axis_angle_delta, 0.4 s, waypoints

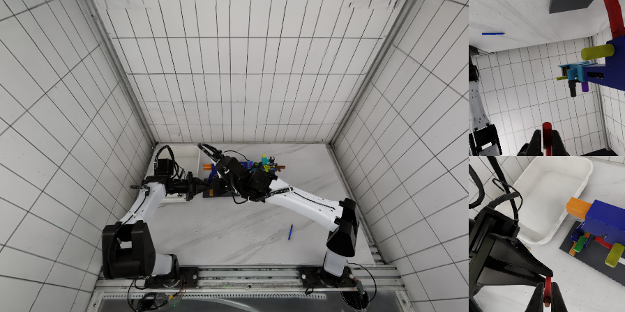R 285 134 269, 51 57 -65, 56 -79 -25, 6. L 289 164 218, 19 -92 -34, 98 13 17, 6. Camera -120 61 893, 65 0 -76, 0 -100 0

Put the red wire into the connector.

right position: 0.0 0.0 0.1; rotation: 1.00 -0.04 0.02 0.5; gripper: 0.0
left position: 0.0 0.0 0.0; rotation: 0.29 -0.95 -0.14 0.1; gripper: 2.1
